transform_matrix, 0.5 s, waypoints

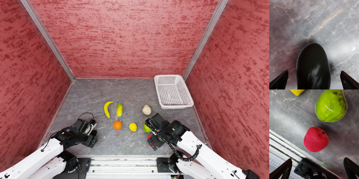R 126 -201 118, 13 11 -99, 64 -77 0, 90. L 153 234 29, 27 -12 -95, -39 -92 0, 89. Camera -51 -62 800, 63 0 -77, 0 -100 1
right matrix: 0.757 0.640 0.134 0.126 0.630 -0.769 0.109 -0.201 0.172 0.002 -0.985 0.118; gripper: 0.090
left matrix: 0.877 -0.394 0.274 0.153 -0.376 -0.919 -0.119 0.234 0.298 0.001 -0.954 0.029; gripper: 0.089

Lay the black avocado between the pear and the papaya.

right matrix: 0.756 0.641 0.134 0.126 0.631 -0.768 0.109 -0.200 0.173 0.002 -0.985 0.118; gripper: 0.091
left matrix: 0.874 -0.386 0.296 0.160 -0.365 -0.922 -0.125 0.233 0.321 0.002 -0.947 0.028; gripper: 0.076
